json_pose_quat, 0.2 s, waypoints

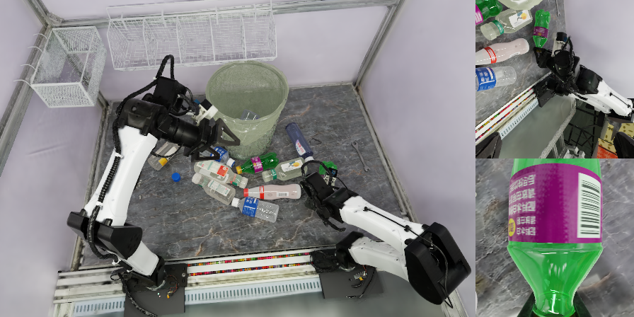R 199 -265 28, 41 -19 -89, -44 -90 -1, 29. L 250 47 346, -11 -81 -58, -13 -57 81, 92. Camera -110 32 940, 48 -2 -87, -9 -100 -2
{"right": {"position": [0.199, -0.265, 0.028], "rotation": [0.049, 0.947, -0.222, 0.227], "gripper": 0.029}, "left": {"position": [0.250, 0.047, 0.346], "rotation": [0.458, 0.885, -0.082, -0.019], "gripper": 0.092}}

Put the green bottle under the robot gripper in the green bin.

{"right": {"position": [0.200, -0.265, 0.027], "rotation": [0.050, 0.946, -0.224, 0.228], "gripper": 0.000}, "left": {"position": [0.250, 0.047, 0.348], "rotation": [0.459, 0.885, -0.083, -0.018]}}
